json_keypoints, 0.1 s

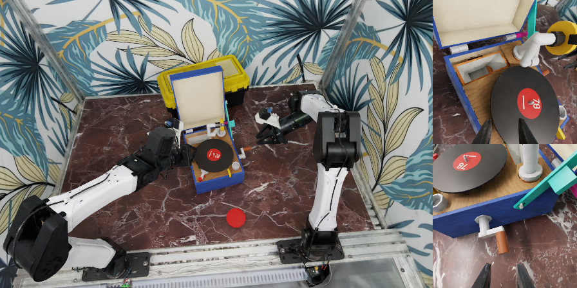R 379 -198 100, -8 81 -58, 98 -3 -17, 28. L 314 54 162, 59 -52 -62, -31 -85 42, 30. Camera -139 -7 882, 55 -3 -84, -8 -100 -1
{"right": {"points": [388.5, -295.0, 170.0, 356.0, -197.0, 104.4, 402.9, -198.5, 96.2]}, "left": {"points": [243.2, 116.2, 236.5, 306.0, 32.6, 172.5, 321.4, 75.2, 151.5]}}

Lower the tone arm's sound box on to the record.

{"right": {"points": [386.8, -297.4, 178.6, 358.1, -198.6, 112.5, 405.3, -200.8, 105.9]}, "left": {"points": [280.4, 125.0, 234.9, 321.5, 14.5, 201.6, 352.8, 44.8, 177.0]}}
